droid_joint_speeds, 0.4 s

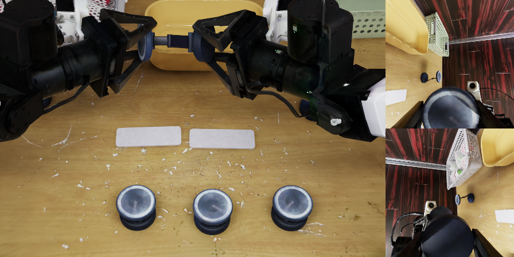R joints 37 73 36 25 -13 78, 297 -29 232, 63 75 -21, -1 -26 -97, 57. L joints -29 72 31 30 22 -77, 314 63 222, 62 -76 -19, 0 -24 97, 61. Camera -258 -1 726, 63 -1 -78, -1 -100 0

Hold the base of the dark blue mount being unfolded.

[-0.31, 0.46, -0.09, 0.88, -0.71, 0.30, 0.82, 0.21, 0.34, -0.06, 0.72, 0.61, -0.34, 0.77]
